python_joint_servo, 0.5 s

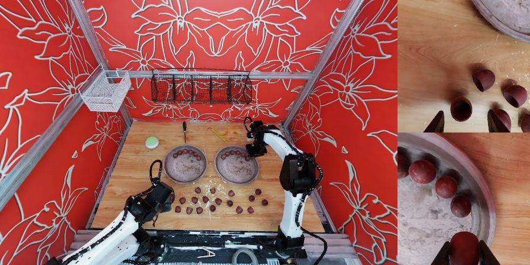R joints 7 122 103 -65 0 -1, 429 -250 72, 9 1 -100, 14 -99 1, 29. L joints -34 46 28 -49 -13 -44, 167 226 65, 44 -5 -90, 16 -98 14, 48. Camera -92 60 861, 66 0 -75, 1 -100 1
right.servo_j([0.128, 2.132, 1.806, -1.141, 0.008, -0.013])
right.gripper.move(0.029)
left.servo_j([-0.601, 0.799, 0.490, -0.856, -0.218, -0.771])
left.gripper.move(0.048)

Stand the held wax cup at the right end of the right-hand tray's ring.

right.servo_j([0.119, 2.176, 1.762, -1.124, 0.003, -0.013])
right.gripper.move(0.024)
left.servo_j([-0.604, 0.978, 0.501, -0.834, -0.220, -0.775])
left.gripper.move(0.047)
